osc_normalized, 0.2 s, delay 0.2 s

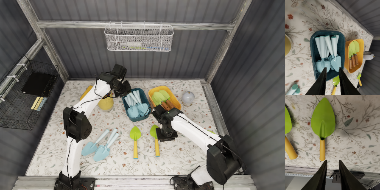R 209 -168 94, -1 -1 -100, 15 -99 1, 31. L 483 46 166, 35 -35 -87, 25 -86 44, 31. Camera -106 -40 893, 62 -1 -79, -1 -100 0

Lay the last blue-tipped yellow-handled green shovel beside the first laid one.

[0.006, -0.336, -0.004, -0.007, 0.029, 0.137, 0.34, -0.299, 0.084, -0.095, 0.249, 0.031, -0.213, 0.34]
